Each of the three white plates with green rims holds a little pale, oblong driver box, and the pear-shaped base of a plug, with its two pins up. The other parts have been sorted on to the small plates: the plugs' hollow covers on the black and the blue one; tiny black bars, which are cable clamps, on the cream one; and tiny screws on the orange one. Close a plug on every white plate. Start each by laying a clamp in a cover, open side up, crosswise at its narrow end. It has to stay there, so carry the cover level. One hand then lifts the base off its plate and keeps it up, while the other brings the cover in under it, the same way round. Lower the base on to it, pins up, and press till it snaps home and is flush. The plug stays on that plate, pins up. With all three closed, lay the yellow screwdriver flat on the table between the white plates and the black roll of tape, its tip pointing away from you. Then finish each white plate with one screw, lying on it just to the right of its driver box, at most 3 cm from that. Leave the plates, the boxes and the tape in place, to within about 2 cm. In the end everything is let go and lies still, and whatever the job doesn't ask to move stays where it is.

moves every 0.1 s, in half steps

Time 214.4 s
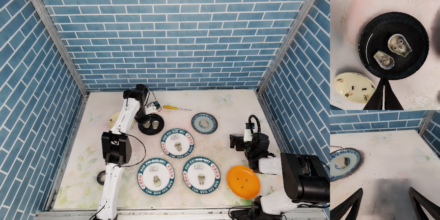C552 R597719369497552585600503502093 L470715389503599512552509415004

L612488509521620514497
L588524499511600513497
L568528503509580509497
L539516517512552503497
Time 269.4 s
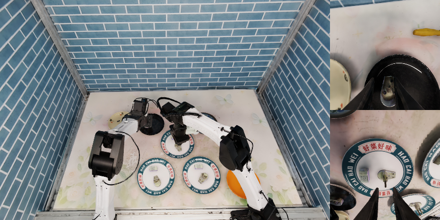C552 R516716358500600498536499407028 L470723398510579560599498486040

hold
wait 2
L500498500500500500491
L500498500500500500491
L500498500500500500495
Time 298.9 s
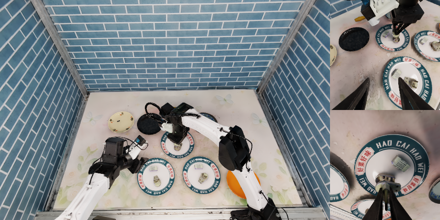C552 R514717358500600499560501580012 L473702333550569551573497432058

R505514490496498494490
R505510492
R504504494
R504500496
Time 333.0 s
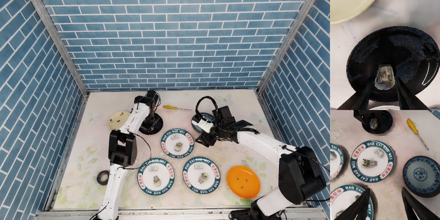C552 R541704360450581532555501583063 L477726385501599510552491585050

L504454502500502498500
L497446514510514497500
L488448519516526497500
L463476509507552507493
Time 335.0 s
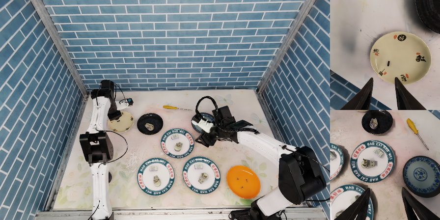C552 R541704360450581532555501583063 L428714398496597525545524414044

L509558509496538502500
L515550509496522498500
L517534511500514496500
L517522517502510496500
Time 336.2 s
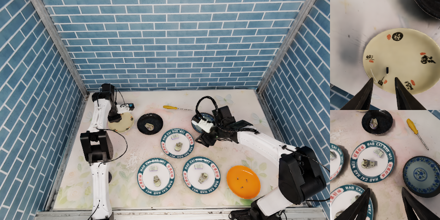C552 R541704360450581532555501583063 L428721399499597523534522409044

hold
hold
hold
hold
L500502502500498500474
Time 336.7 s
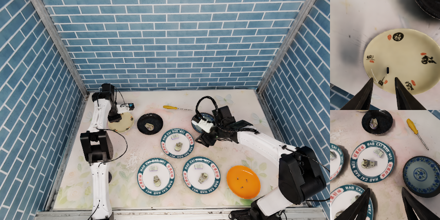C552 R541704360450581532555501583063 L428721400499597524534523409038

L500506506502498498474
L502514506502496498486
L502524506502492498500
L502530500500492498500
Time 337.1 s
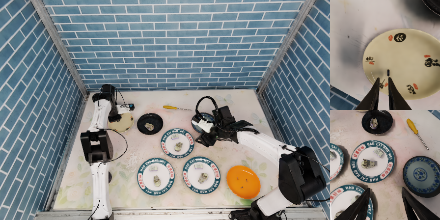C552 R541704360450581532555501583063 L428723400499597524535523409018

L502526498500492498500
L502512500502492498500
L500502502504494498500
L502500502502494498500
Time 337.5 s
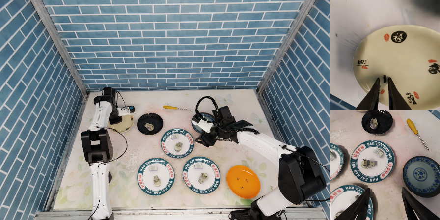C552 R541704360450581532555501583063 L429727399499597523536521409018

L500502498
hold
hold
hold
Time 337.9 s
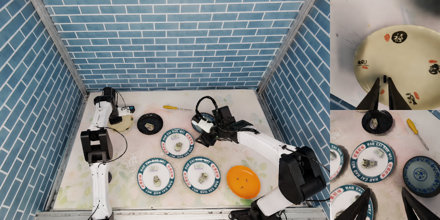C552 R541704360450581532555501583063 L429727399499597523537522410018

hold
L502502498500496500492
L502502498500496498492
hold
hold
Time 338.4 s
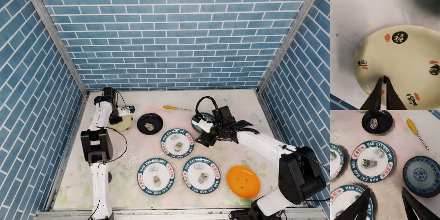C552 R541704360450581532555501583063 L429727399499597523537522410010

hold
hold
L500500496500498500491
L500500496500498500491
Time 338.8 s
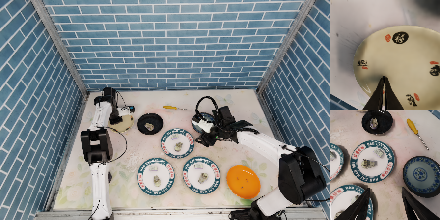C552 R541704360450581532555501583063 L429727399499597524538522410004

hold
hold
hold
L501496492496500500497
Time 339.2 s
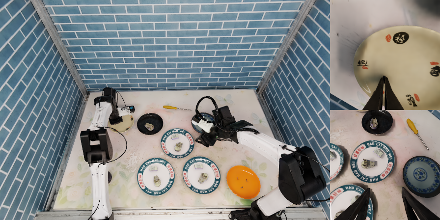C552 R541704360450581532555501583063 L429728400499597524538523410004

L501494486492500499497
L502478478490500499497
L502464476488500499497
L515446485492494499497
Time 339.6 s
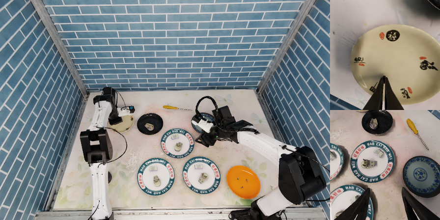C552 R541704360450581532555501583063 L429724397500598520539519410004

L529434494496488500497
L569450489496472494497
L602470480495460490497
L631490468489446485497
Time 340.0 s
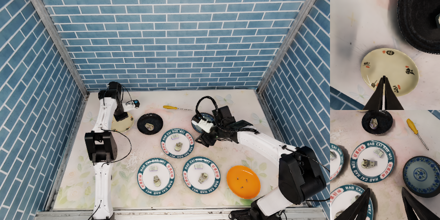C552 R541704360450581532555501583063 L441719397501598519550516415004

L645476469493436481497
L640460479501430482497
L628464482504428480497
L593474489503438484497
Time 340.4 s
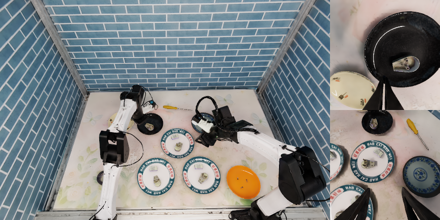C552 R541704360450581532555501583063 L466721391504599514572507431004

L564484497503448488497
L530488504505464492497
L503494508504476496497
L493492509506486498497
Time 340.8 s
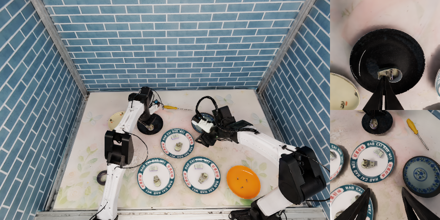C552 R541704360450581532555501583063 L473722389505599513582503443004

L493484509506492498497
L493478511508496499497
L493468515510496499497
L493468513510498499497
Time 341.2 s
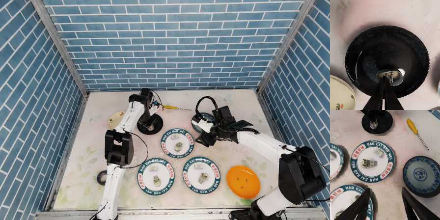C552 R541704360450581532555501583063 L473724389505599512584503445004

L493466513510498499497
L493468511508498501497
L493472509506498500497
L493482507
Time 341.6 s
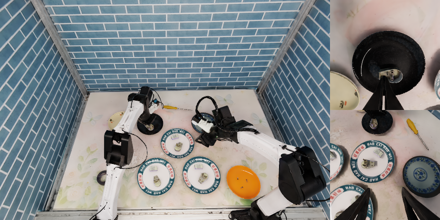C552 R541704360450581532555501583063 L473721390505599515584504446004

L494490504
L496496500
hold
hold
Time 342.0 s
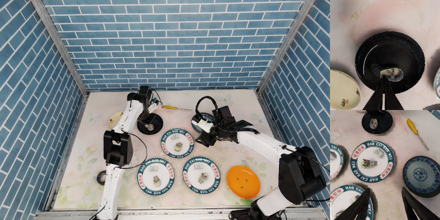C552 R541704360450581532555501583063 L472720390505599516584504446004

hold
hold
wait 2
L502504502
L500504504502502500497
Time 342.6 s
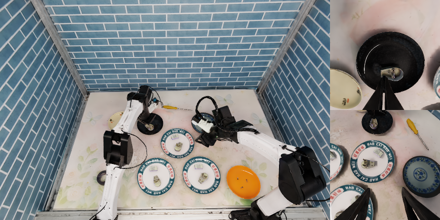C552 R541704360450581532555501583063 L472720390505599516584504446004

L500510506
L498516504
L498520502
L496524498
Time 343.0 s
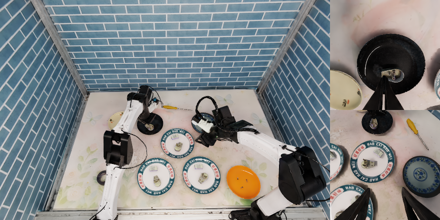C552 R541704360450581532555501583063 L472720391505598517584505446004

L496520496
L496514496
L498504500
hold
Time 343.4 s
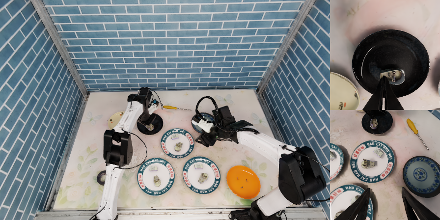C552 R541704360450581532555501583063 L472723390505599516584504446004

hold
hold
L498504500
L498504500
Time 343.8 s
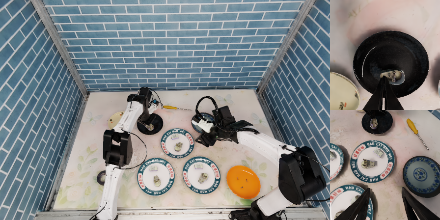C552 R541704360450581532555501583063 L472722391505598517584505446004

hold
hold
hold
hold
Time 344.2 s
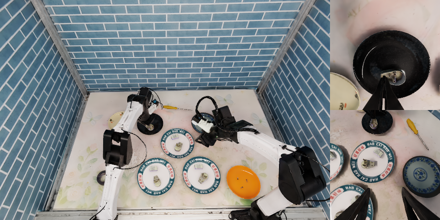C552 R541704360450581532555501583063 L472723391505598517584505446004

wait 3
L500500502
L498502500
L498504498
L496506496
L496506496
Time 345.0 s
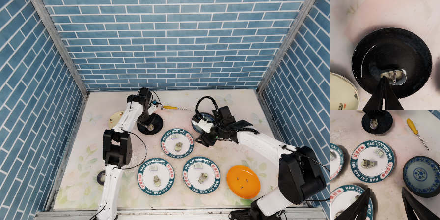C552 R541704360450581532555501583063 L472724390505599516584504446004

hold
hold
hold
hold
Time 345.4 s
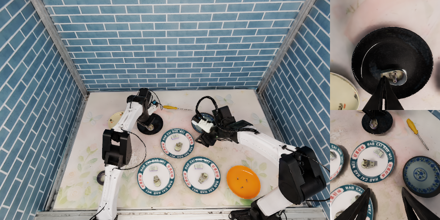C552 R541704361450581532555501583063 L471724390505598516584505446004

hold
hold
hold
L500500500498500500514
L500500498498500500506
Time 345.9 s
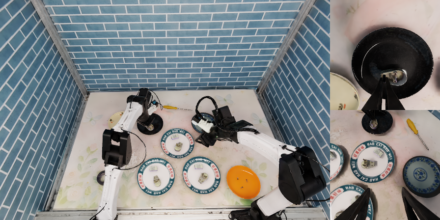C552 R541704361450581532555501583063 L471724390505598516584505446010

hold
hold
hold
hold
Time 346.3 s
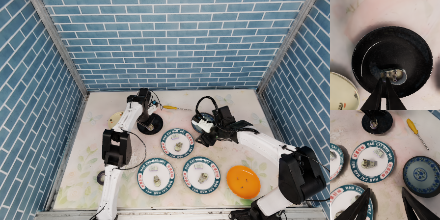C552 R541704361450581532555501583063 L471723390505599516584505446009

hold
L500504500
L500506500
L500506500
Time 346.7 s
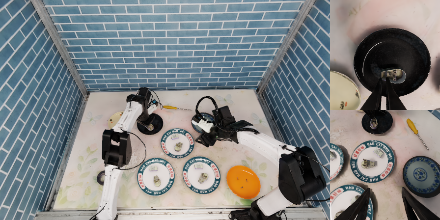C552 R541704361450581532555501583063 L471722390505598517584505446009

L500508500
L500512498
L500512498
L500512498
L500512498
L500512498
L500512498
L500512498
L500510498
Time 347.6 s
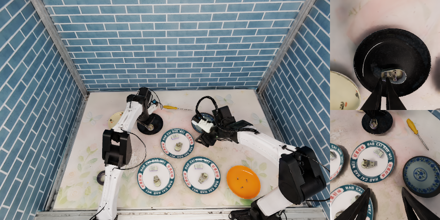C552 R541704361450581532555501583063 L471723390505599516584505446009

L500506498
hold
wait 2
L499498492498500500500
L497494486494500502500
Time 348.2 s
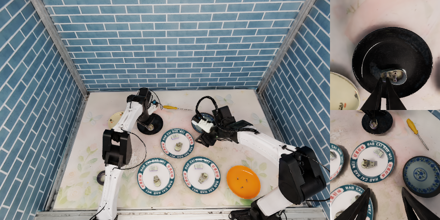C552 R541704361450581532555501583063 L471724390505599516584504446009

L499472488
L500448496500500500500
L511434485506508498500
L521432466508514499500
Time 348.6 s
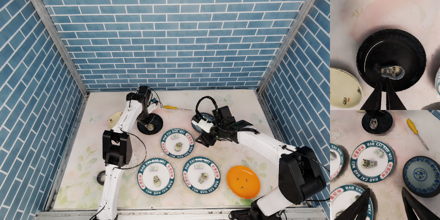C552 R541704361450581532555501583063 L471720390505599516584504445009

R487500511502502500500 L533440410502526500524
R472502520504502498500 L543424383508534499524
R437508537 L558420354508542499513
R406512547 L562428348506546496500
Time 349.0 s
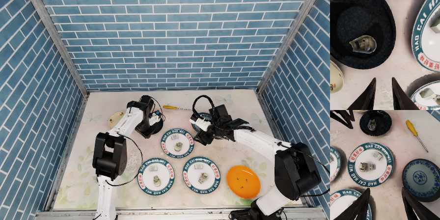C552 R536705364451581532555500583063 L475716365503600506574501433032

R375518552502504498500 L556444346504548498500
R365522553500506498500 L549460341498546500500
R361524555498508498500 L547466337496546502500
R363528553496508498500 L547464337498546502500
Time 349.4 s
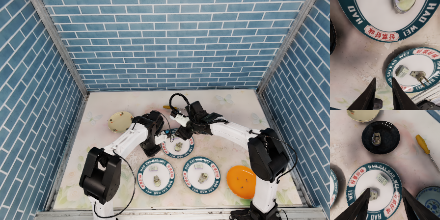C552 R513709373451581532554499584063 L482713338502600501555499417032

R368532550492508495500 L546470347500542500500
R372538542491506493500 L544478355502538500500
R379540538491506493500 L533496394502528498500
R383542535491506493500 L524510426502520498500
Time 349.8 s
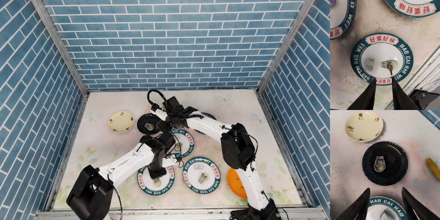C552 R489713384450580532554500584063 L489713315500600498535498406032

R408542527494504496500 L511514463502506498500
R428544518496504498500 L501510482
R468544501494504496500 L501498492504498496500
R486538499494504496500 L502490496504498496500
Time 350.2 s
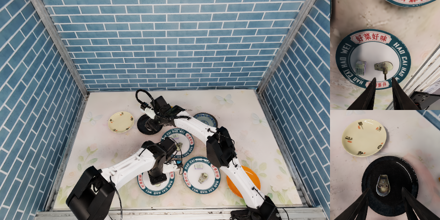C552 R478717389449580533554500584063 L489717312499600497533497406032

R496528494494504496500 L504484498504498496500
R496516494 L502484496504498496500
R496512494 L502484496
R497514492 L502484496
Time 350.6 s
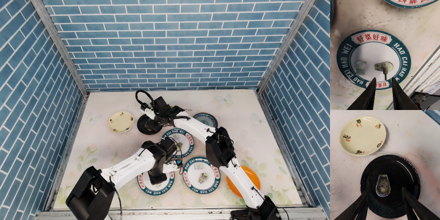C552 R478718389450580533555501583063 L489716313500600498533498406032

R497514492 L502484496
R497514492 L502490496
R497514492 L498496496
R496512494 L498500496
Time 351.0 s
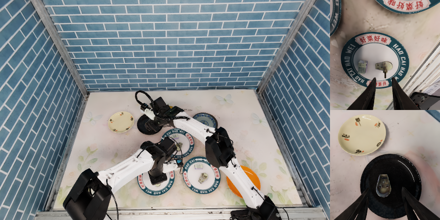C552 R478719389450580533556501583063 L490715313501600500534499406032

R498508496 L496500496
L498500496
hold
hold
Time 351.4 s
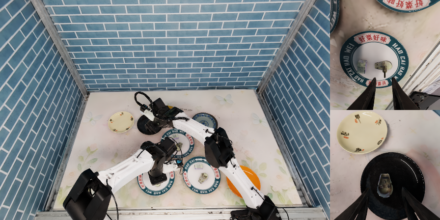C552 R477720388451581532556501583063 L490715312501600499534499406032

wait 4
R500498502 L504506504502500498500
R498500504502500500500 L505512508504500496500
R496504504 L505526508504500496500
R494512502502500500500 L507536511506498494500
R494524500 L507540511504498496500
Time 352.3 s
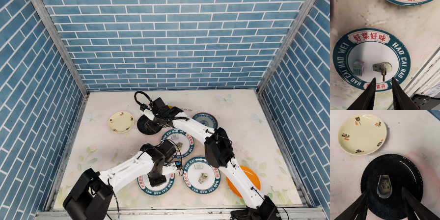C552 R477720388451581533556500583063 L489719311501600499534499406032

R494532500 L505542510
R496538498 L507536511
R498544494 L503536508500498500500
R501544492 L502530506
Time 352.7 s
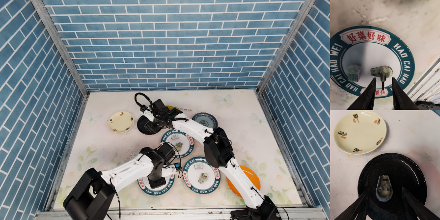C552 R477723388451581533556500583063 L489722311502600500534500406032

R501534492 L500528504498498502500
R498522494 L500522504
R496514496 L500518504
R496506496 L502516506
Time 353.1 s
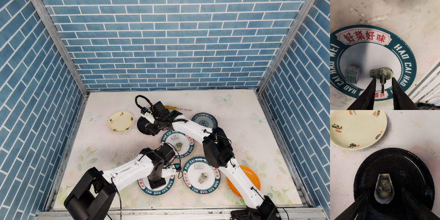C552 R477726388451581533556500583063 L489724311502600500535500406032

R496504498 L502516504
R496506496 L500516504
R498506496 L500516504
R498504496 L500512504
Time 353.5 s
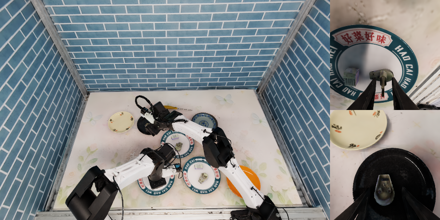C552 R477726388451581533556500583063 L489725311501600500535499406032

R498500496 L500506502
R498500496 L502502502
R500498496
R500498496
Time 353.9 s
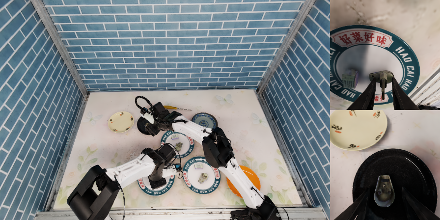C552 R477727388451580534556500583063 L489726311501600499535499406032

R500498494
R502498494
R502498494
R502500494
R502500494
R502498496
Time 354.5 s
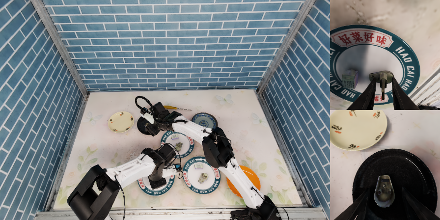C552 R477727388451580534556500583063 L489726311501600499535499406032

R502500496
R502500496
R502500496
R502500496
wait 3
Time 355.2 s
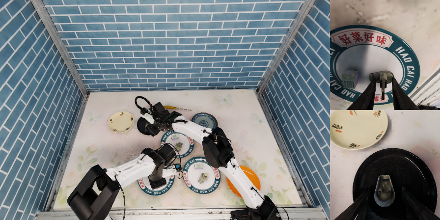C552 R477727388451581533556500583063 L489726311501600499535499406032

hold
hold
R500498500498500500468 L500498500500500500468
R500500500498500500468 L500500500500502500468
R498496504500500500483 L500500500500502500488
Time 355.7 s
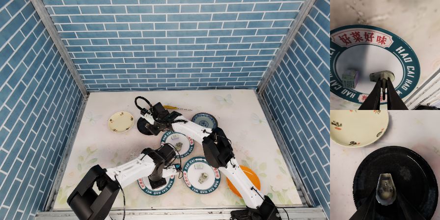C552 R477727387452582532556500583036 L489726311501600499535499406012

R496496506502500502495 L500500500500500500489
R495496508502500502495 L500500500500502500489
R495496510504500502495 L500500500500500500489
R496496506502500502505 L496494496498500502490
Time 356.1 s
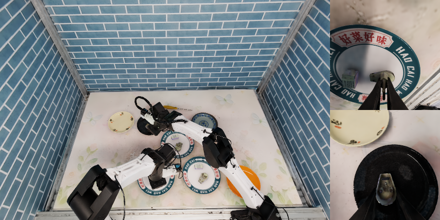C552 R478727386453582531556501583036 L489726311501600499535499406012

R498494506 L493490491496500504490
R500490502500500500500 L487472487494500506490
R504486500496500498500 L485454485491500507490
R504472498496500496500 L485428485494490506490
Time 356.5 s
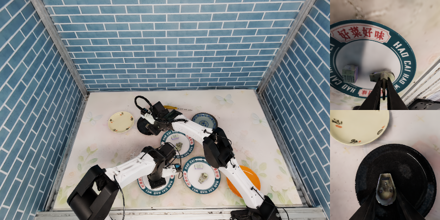C552 R478725386454583530556501583036 L488723310498600496535497406012

R500462500496498496500 L485406483496480506490
R499462492498496498500 L485388483498452506490
R499468484498494498500 L483376485500428506490
R503482466498488498500 L481372484499402508490
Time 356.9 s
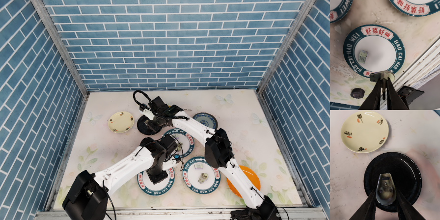C552 R478718385454584529555501583036 L488707311498600496554498416012

R502466456502482502500 L477374482499386510490
R505454438506476506500 L479374484499376508490
R501432434511474515500 L483374489502372506490
R502428426515470517500 L488382495506374498490
